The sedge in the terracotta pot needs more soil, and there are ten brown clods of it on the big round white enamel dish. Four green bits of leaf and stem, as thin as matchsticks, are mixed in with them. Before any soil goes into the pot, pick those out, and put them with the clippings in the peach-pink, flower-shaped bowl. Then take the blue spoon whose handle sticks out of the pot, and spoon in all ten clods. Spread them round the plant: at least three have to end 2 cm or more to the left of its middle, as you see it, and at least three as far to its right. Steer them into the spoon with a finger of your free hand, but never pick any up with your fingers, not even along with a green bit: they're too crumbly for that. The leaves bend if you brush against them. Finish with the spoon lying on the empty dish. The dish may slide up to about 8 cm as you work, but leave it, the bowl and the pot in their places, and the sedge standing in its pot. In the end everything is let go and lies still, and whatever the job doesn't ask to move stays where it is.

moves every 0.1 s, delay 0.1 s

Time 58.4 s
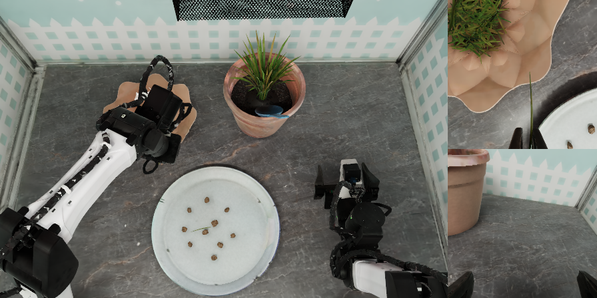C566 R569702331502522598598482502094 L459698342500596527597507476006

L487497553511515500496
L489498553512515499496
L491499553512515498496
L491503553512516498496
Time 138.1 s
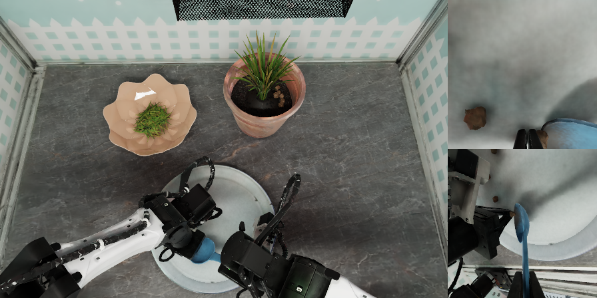C566 R499697274452584525574554459004 L475726287506600493588491453000

L520490490498501496500
L519487490497502495500
L519484492497502495500
L519482492497503494500
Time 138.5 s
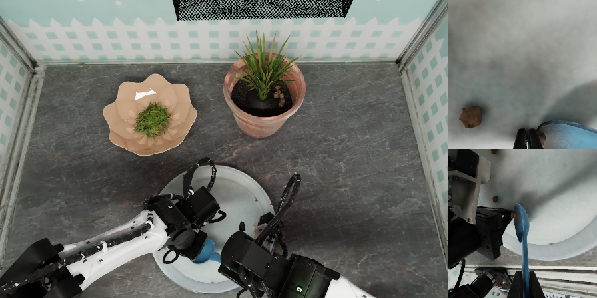C566 R499697274453585524574553459004 L476725287505600494589493454000

L518480493497503493500
L516480493497502493500
R502493499 L506478500499501495500
R503487499 L497475507500501496500
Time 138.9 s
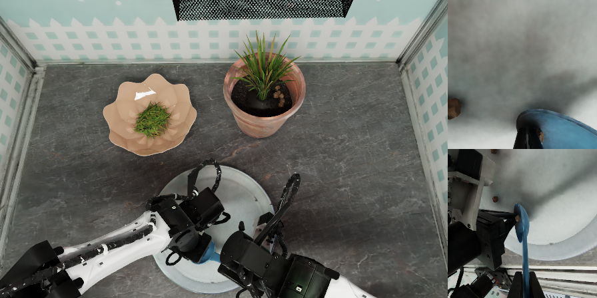C566 R499697274453585524575552459004 L479723284507599490587489453000

R503480499 L485473515502500497500
R502473499 L475472522503501496500
R494475511 L472481532503501497500
R488481521 L475490536503502497500
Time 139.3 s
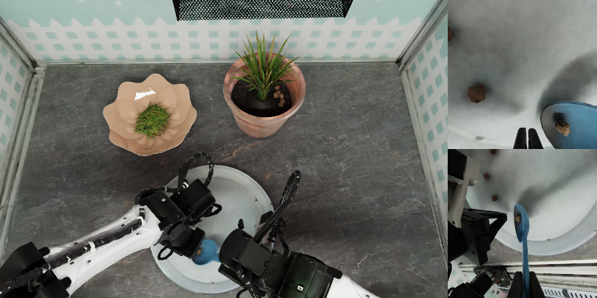C566 R500692274455586523575551458004 L473719289509599490588487455000

R490490519 L486495526502504498500
R488491518502499502497 L490498525502505498500
R486488516502498504497 L492501524502505499500
R484485519503498505497 L491501526502504499500
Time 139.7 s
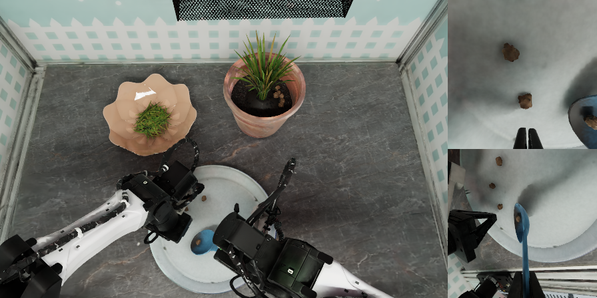C566 R498693281458588523576548456004 L467720296509599489588487454000

R486485515503498505497 L492499524502502499500
R489491509503498505497 L497501517503502498500
R490495505503498506497 L500503511503503498500
R491498504503499506497 L501506509503502498500
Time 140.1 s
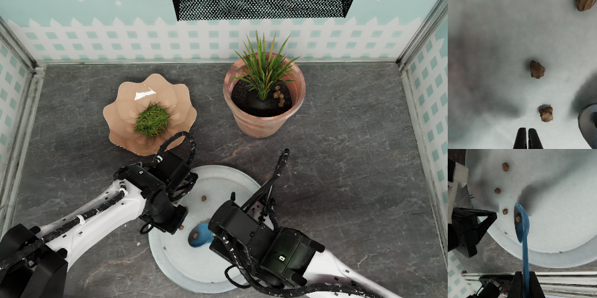C566 R496693283458588523576548457004 L465721299509599489588487454000

R492498503503499505497 L500506507
R494501502502499504497 L499507505
R494501502502499504497 L499507504
R494504502502499504497 L498508504
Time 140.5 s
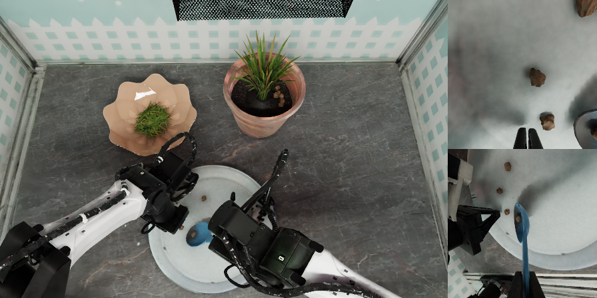C566 R496694284457587523576549457004 L466723300510599490587487453000

R494505502502499504497 L498509504
R494502502502499504497 L499507505
R493499503502499504497 L499504505
R494498502502499504497 L499502505
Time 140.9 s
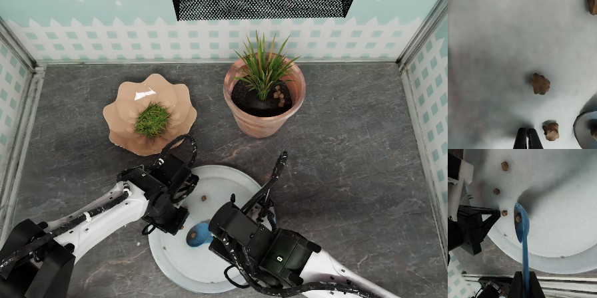C566 R496696284457587523576549457004 L466725300510599490587487453000

R495498501502499504497 L498501504
R496498501502499503497 L498500503
R496497501501499503497 L498500503
R497497501501500503497 L498500503
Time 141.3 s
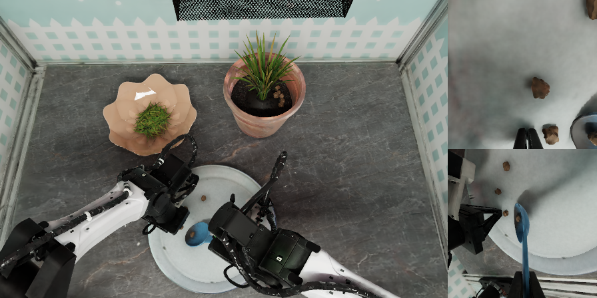C566 R495696284456587524575550458004 L466726300510599491587487453000

R497497501501500503497 L498500502
R497497501
R498497500
R499496500
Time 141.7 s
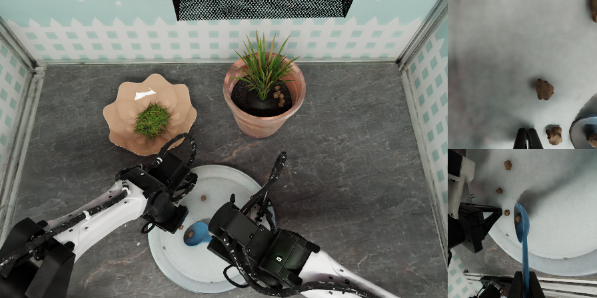C566 R495697284455586524575551458004 L465726301510599491587487452000

R499496500
R500496500
R500496500
R500497500
hold
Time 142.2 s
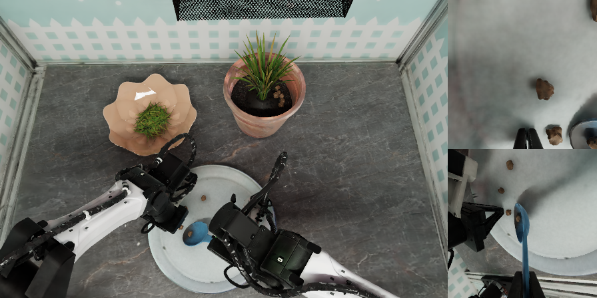C566 R494696284454585524574552458004 L465726301510599491587487452000

hold
hold
R501506499 L499501501
R503512499 L498501501
R503511499 L498501501
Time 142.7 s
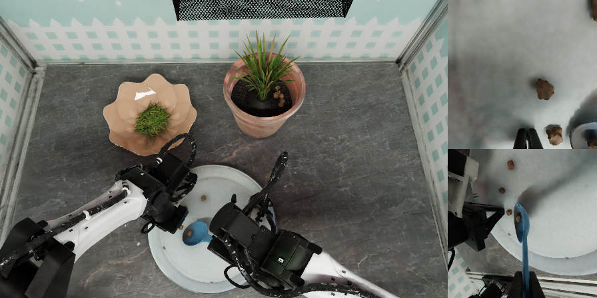C566 R495697284454585524574552458004 L465726301510599491587487452000

R502507500
R501506500
R501505500
R501505500 L513500493
